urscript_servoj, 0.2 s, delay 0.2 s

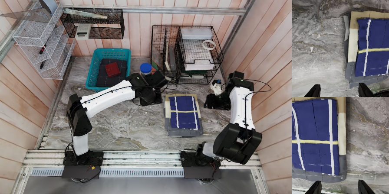R joints -21 75 68 -75 -13 -19, 233 -351 167, 20 18 -96, -1 -98 -18, 48. L joints -58 107 103 -63 -5 -60, 248 -60 189, 28 -27 -92, 2 -96 28, 48. Camera -182 -14 909, 53 0 -85, 1 -100 1
servoj([-0.3690, 1.3117, 1.1794, -1.3013, -0.2345, -0.3318]) # right
rq_move(115) # right
servoj([-1.0122, 1.8751, 1.7983, -1.1023, -0.0924, -1.0491]) # left
rq_move(114) # left

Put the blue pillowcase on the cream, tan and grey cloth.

servoj([-0.3983, 1.3002, 1.2310, -1.3509, -0.1699, -0.3750]) # right
rq_move(112) # right
servoj([-0.9947, 1.8411, 1.7357, -1.1963, -0.0589, -0.9999]) # left
rq_move(112) # left
